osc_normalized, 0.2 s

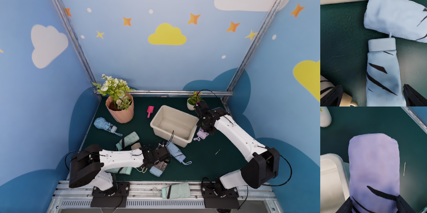R 297 -253 198, 35 -30 -89, -66 -75 -1, 50. L 153 46 61, 38 -18 -91, -49 -87 -3, 92. Camera -140 40 882, 66 -1 -75, 1 -100 1

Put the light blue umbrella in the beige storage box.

[0.043, 0.106, 0.059, -0.010, 0.013, 0.065, 0.82, -0.014, -0.013, -0.092, 0.002, 0.000, -0.007, -1.00]
